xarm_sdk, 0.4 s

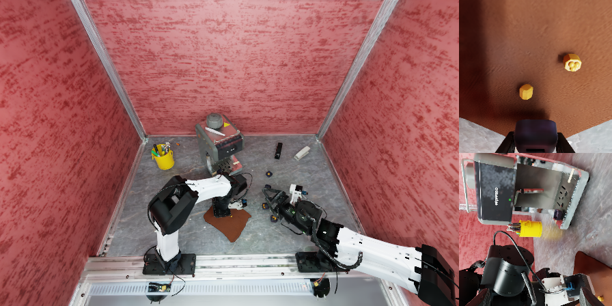R 210 -86 187, 76 61 -23, -5 -29 -95, 65. L 203 119 39, -2 23 -97, -99 -16 -1, 30. Camera -139 79 870, 64 -2 -77, -2 -100 1
right.set_servo_cartesian([210.2, -86.2, 186.9, -103.6, -10.9, -48.5])
right.set_gripper_position(583)
left.set_servo_cartesian([202.6, 119.4, 38.6, -179.2, 13.2, -80.5])
left.set_gripper_position(268)

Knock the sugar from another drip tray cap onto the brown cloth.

right.set_servo_cartesian([210.0, -86.0, 186.9, -103.6, -10.9, -48.5])
right.set_gripper_position(590)
left.set_servo_cartesian([197.2, 125.9, 43.1, -180.3, 15.4, -80.5])
left.set_gripper_position(172)
